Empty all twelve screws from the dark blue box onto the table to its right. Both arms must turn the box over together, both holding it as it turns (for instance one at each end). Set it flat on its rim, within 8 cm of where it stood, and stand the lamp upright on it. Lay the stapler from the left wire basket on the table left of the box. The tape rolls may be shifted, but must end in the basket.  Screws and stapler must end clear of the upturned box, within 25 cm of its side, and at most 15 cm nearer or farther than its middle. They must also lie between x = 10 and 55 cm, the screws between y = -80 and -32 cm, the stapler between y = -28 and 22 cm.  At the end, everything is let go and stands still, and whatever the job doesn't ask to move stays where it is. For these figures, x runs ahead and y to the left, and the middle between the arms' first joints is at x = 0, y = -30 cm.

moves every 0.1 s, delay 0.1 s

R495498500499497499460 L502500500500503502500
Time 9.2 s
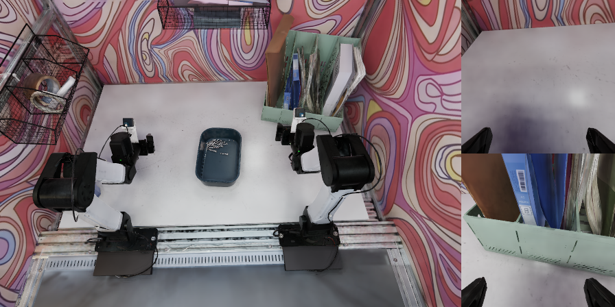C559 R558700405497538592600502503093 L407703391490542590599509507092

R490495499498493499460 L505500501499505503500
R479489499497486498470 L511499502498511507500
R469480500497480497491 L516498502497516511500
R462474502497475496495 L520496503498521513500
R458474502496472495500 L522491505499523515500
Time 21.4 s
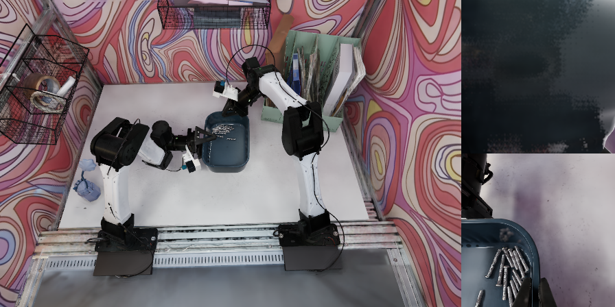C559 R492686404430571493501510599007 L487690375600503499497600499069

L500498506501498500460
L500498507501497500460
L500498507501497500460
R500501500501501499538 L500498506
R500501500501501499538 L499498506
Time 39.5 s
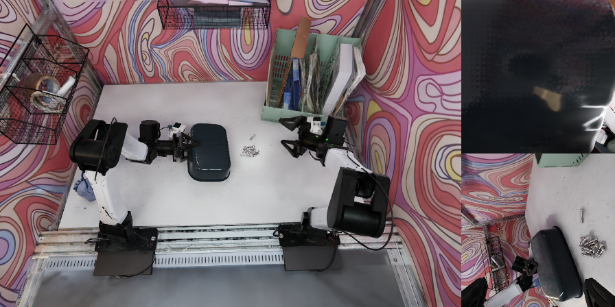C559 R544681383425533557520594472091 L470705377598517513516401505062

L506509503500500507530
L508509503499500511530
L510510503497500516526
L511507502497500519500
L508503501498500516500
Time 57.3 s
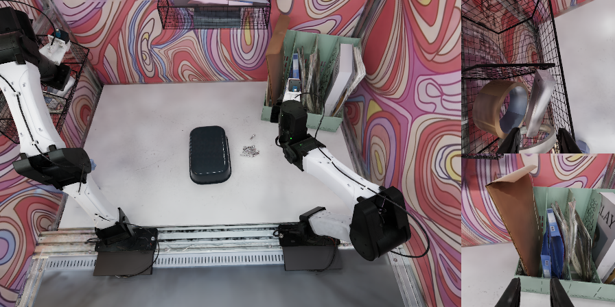C559 R544652396510519598600499490028 L373629389472580553590541486038

L494515508496502499500
L494517508495502499500
L495515507496502499500
L498511506497502499500
L499509505498502499500
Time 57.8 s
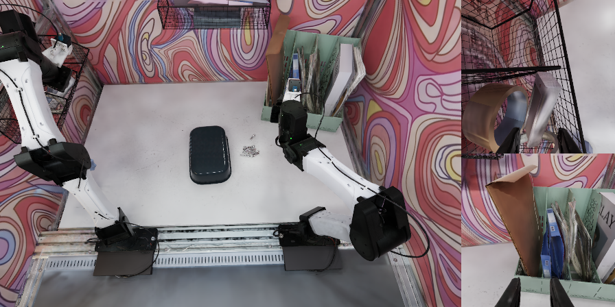C559 R544652396510519598600499490028 L370634392473583549590540483038

L500509505498503498500
L500509505498503498500
L500511506498503498500
L502509505499503498500
L503508505499503497500
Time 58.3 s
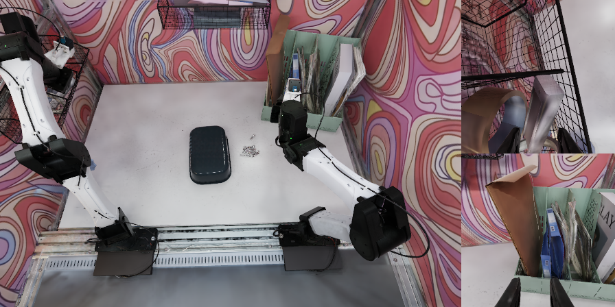C559 R544652396510519598600499490028 L368637393474585546590539480038

L503508504499503497500
L503506503499503497500
L503504503500502498500
L503503502
L503502502
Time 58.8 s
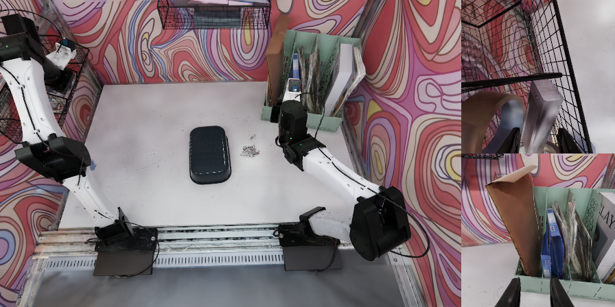C559 R544652396510519598600499490028 L368639394475585546590538478038

L504503501
L504502501
L503502501
L503498500
L502498500
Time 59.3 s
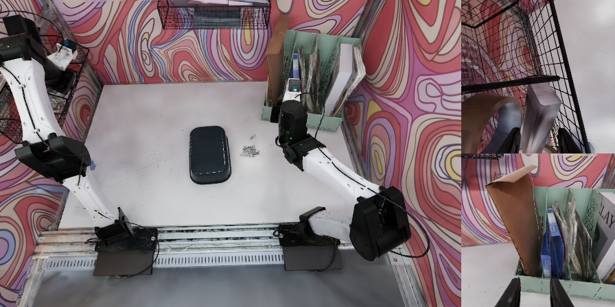C559 R544652396510519598600499490028 L369640394477586546590536478038

L501498499
hold
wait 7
L499501500
L498503502500500499500
L497505503
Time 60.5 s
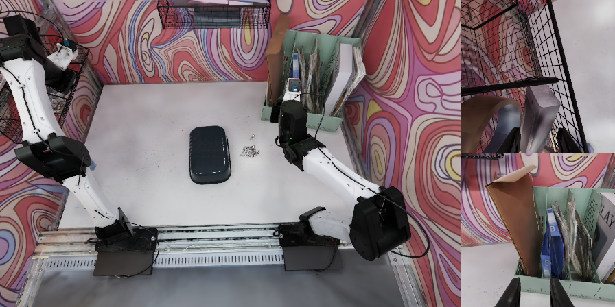C559 R544652396510519598600499490028 L369641395477586546590536477038

L496506504
L495508506499501499500
L495508507
L496507506
L497507507
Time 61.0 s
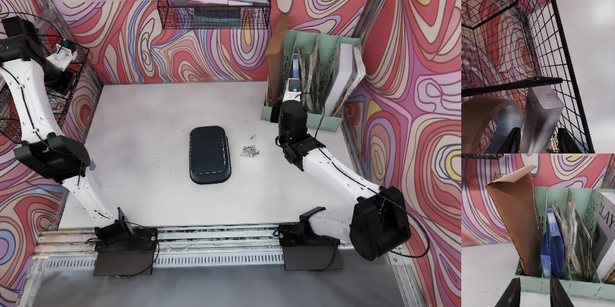C559 R544652396510519598600499490028 L368641395478586546591535477038

L497507506
L497508506
L497508506
L497508506
L497508505
L498506504
L500503501
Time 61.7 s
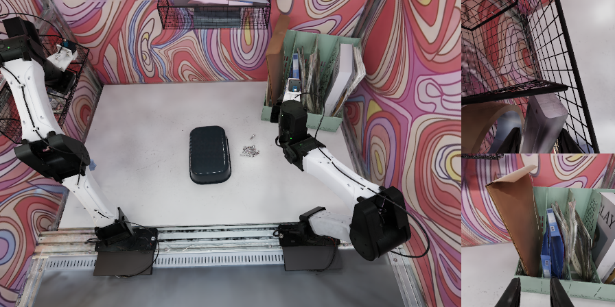C559 R544652396510519598600499490028 L367643396478586546591535477038

L501501501
hold
L500501501500500503492
L500501502500499506492
L498501503501499509494
L495498503502498512500
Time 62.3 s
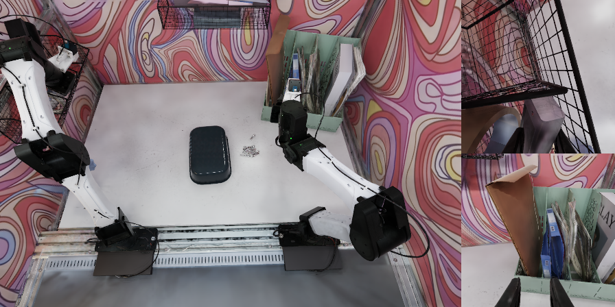C559 R544652396510519598600499490028 L367644396478586545590535476031

L495498503502498511492
L495498502502498508492
L495497502502498506484
L495497502502498504492
L495497502502498504484
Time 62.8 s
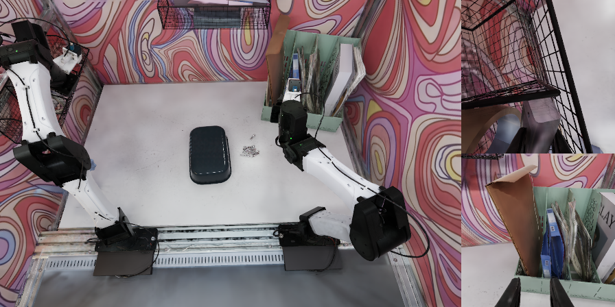C559 R544652396510519598600499490028 L367644396472585545587542475025

L495497502502497503492
L495497502502497503492
L497494502504499502492
L498490502506500501490
L501482501512505500490
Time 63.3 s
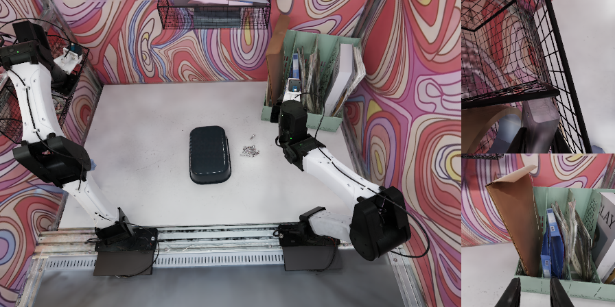C559 R544652396510519598600499490028 L367644396471584546587544475025

L505474501517509499490
L507466501521513499490
L511459503523515499490
L518455506521516500485
L526453509519516501486
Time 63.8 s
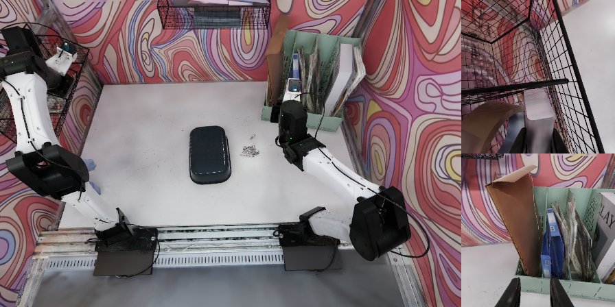C559 R544652396510519598600499490028 L366640396473576560585548477022

L535448511518515502492
L542443513518514502492
L554437511518514501492
L548441511518513501490
L549446505516510499490
